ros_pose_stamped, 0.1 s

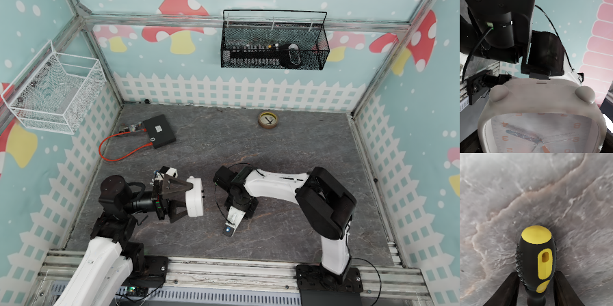R 202 -21 16, 1 0 -100, 39 92 0, 31. L 144 127 254, 15 -99 0, 20 3 98, 92. Camera -130 19 875, 57 1 -82, 5 -100 2
right_pose: {position: {x: 0.2021, y: -0.0213, z: 0.0160}, orientation: {x: 0.198, y: 0.980, z: 0.000, w: 0.003}}
right_gripper: {position: 0.0305}
left_pose: {position: {x: 0.1435, y: 0.1274, z: 0.2542}, orientation: {x: 0.696, y: 0.123, z: -0.019, w: 0.708}}
left_gripper: {position: 0.0924}

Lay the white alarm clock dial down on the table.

right_pose: {position: {x: 0.2013, y: -0.0214, z: 0.0170}, orientation: {x: 0.198, y: 0.980, z: -0.001, w: -0.001}}
right_gripper: {position: 0.0497}
left_pose: {position: {x: 0.1433, y: 0.1274, z: 0.2542}, orientation: {x: 0.696, y: 0.122, z: -0.019, w: 0.708}}
left_gripper: {position: 0.0519}
